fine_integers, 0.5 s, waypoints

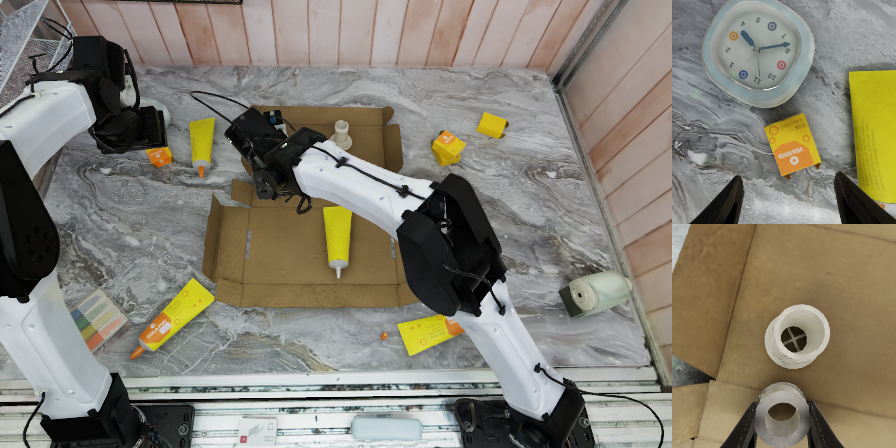R 429 83 37, 49 9 -87, 20 -98 1, 34. L 493 346 73, 40 8 -91, 18 -98 -1, 65. Camera -5 8 702, 45 -3 -89, -2 -100 3
42920,8280,3699,-29802,-2976,-7907,3417,49322,34629,7315,-30154,-2647,-6480,6511

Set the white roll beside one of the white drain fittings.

42610,8046,1947,-29872,-3060,-7812,2910,51861,34571,9819,-30036,-1162,-8359,6604
